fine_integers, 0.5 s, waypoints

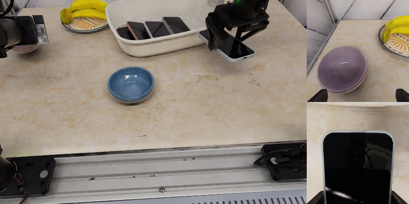R 287 -185 109, 20 11 -97, 35 -94 -3, 75. L 383 352 110, 88 20 -44, 18 -98 -8, 87. Camera -155 14 410, 65 -2 -76, -5 -100 -2
28673,-18512,10851,-30070,-5360,-3324,7453,38276,35245,11045,-25241,-1685,-15595,8720

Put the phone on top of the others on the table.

27678,-20093,4372,-29987,-5337,-4617,6090,38281,35245,11055,-25238,-1685,-15600,8720
